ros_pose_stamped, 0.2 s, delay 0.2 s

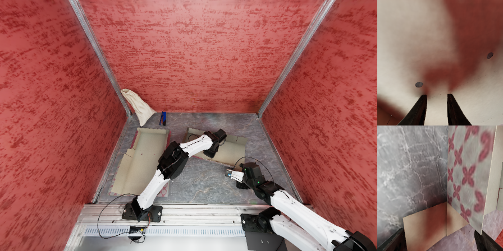R 236 -227 37, 59 9 -81, 81 -16 57, 83. L 367 -67 18, 19 -16 -97, 85 -47 24, 25. Camera -43 67 800, 63 4 -77, 8 -100 1
right_pose: {position: {x: 0.2360, y: -0.2269, z: 0.0369}, orientation: {x: 0.716, y: 0.625, z: 0.261, w: 0.168}}
right_gripper: {position: 0.0833}
left_pose: {position: {x: 0.3667, y: -0.0669, z: 0.0185}, orientation: {x: 0.855, y: 0.503, z: 0.041, w: 0.118}}
left_gripper: {position: 0.0246}

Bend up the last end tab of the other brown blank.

right_pose: {position: {x: 0.2427, y: -0.2353, z: 0.0347}, orientation: {x: 0.722, y: 0.623, z: 0.255, w: 0.160}}
right_gripper: {position: 0.0837}
left_pose: {position: {x: 0.3635, y: -0.0690, z: -0.0113}, orientation: {x: 0.859, y: 0.500, z: 0.030, w: 0.106}}
left_gripper: {position: 0.0245}
